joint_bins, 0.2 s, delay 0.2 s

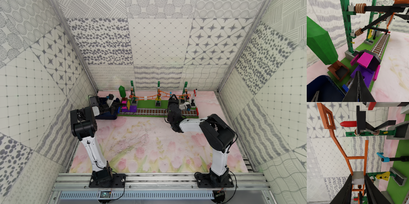R joints 37 111 58 53 47 90, 471 -97 211, 99 -16 -1, -1 2 -100, 28. L joints 17 124 76 0 68 46, 492 299 105, 53 -81 -26, -84 -55 0, 0. Camera -135 44 878, 64 0 -76, 0 -100 0

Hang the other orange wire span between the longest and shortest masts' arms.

128 128 128 129 128 128 0 128 128 128 128 128 128 0
